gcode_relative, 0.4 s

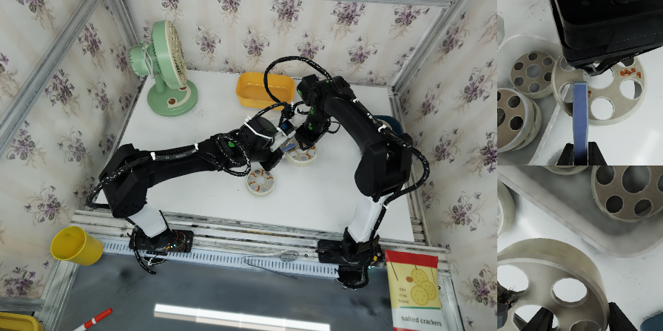R 319 -153 147, 1 4 -100, 79 -61 -2, 41. L 263 -60 170, 45 -60 -67, -81 -59 -1, 10. Camera -196 8 894, 49 3 -87, 7 -100 0

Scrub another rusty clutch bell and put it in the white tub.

T1 G91 G1 X-0.7 Y1.2 Z1.0 A0.1 B-0.1 C0.5 S0.0
T2 G91 G1 X-2.8 Y-9.9 Z20.9 A-2.3 B-1.6 C-0.9 S0.0
